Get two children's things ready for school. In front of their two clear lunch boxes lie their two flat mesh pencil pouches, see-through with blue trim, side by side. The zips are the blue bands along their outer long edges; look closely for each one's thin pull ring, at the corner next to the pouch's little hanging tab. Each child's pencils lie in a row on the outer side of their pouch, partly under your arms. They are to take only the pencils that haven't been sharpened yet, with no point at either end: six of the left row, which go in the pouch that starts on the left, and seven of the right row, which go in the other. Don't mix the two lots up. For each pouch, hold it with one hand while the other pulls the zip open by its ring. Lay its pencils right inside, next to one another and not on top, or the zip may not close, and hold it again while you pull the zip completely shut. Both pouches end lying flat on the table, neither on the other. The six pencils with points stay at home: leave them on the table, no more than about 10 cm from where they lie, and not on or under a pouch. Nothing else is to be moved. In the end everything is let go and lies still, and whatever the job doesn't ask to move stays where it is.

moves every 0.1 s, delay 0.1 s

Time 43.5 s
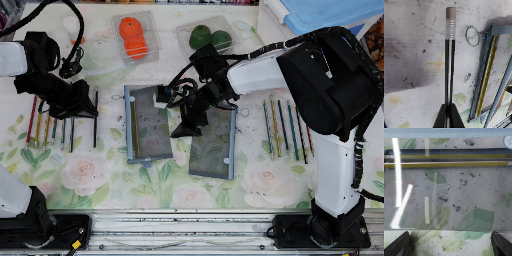C561 R489676351431572490484499599090 L442670351550586507585450513006

L534484499515500461495
L527487502513499468495
L527495509511498480495
L529504512507498489495
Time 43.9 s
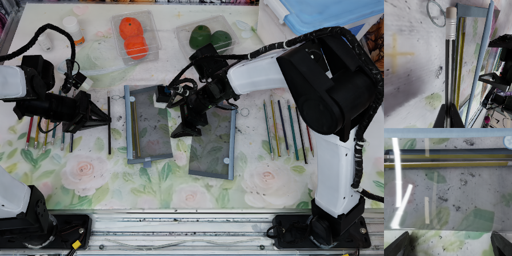C561 R489676351431572490484499599090 L451671348575565514564424511006

L530506511505499494495
L531504509505501495495
L521503506504500495495
L514503503503500496495
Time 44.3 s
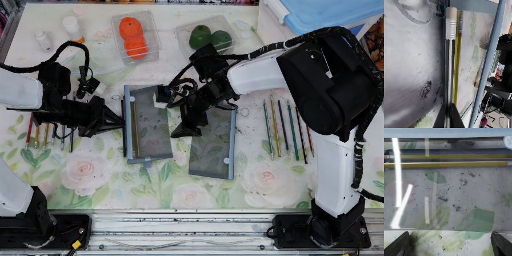C561 R489676351431572490484499599090 L459675348578561514561421509006

L507501502502500496495
L504500499500501497495
L503498499501501497495
L503497499501501497495
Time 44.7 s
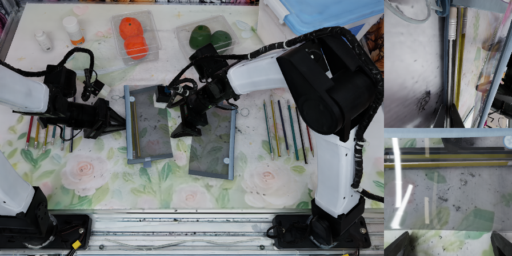C561 R489676351431572490484499599090 L461677348578561515560420510006

L503497499501501497495
L503497499501501497495
L503497499501501497495
L503497499501501497495
L502497499
L502497499
L502497499
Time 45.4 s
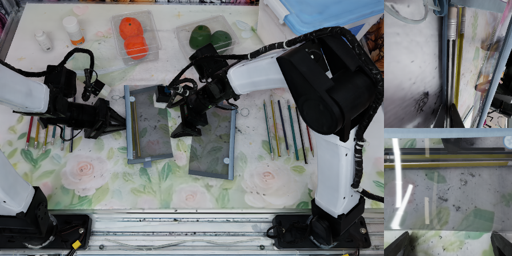C561 R489676351431572490484499599090 L461677348579559514559420509006

L501498499
L501498500
L500498501
hold
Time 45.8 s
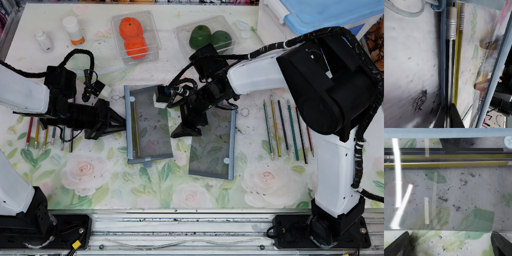C561 R489676351431572490484499599090 L462676348580558514558419509006

hold
hold
L503500505502499501495
L506501509503498501495
L508501508503498501495
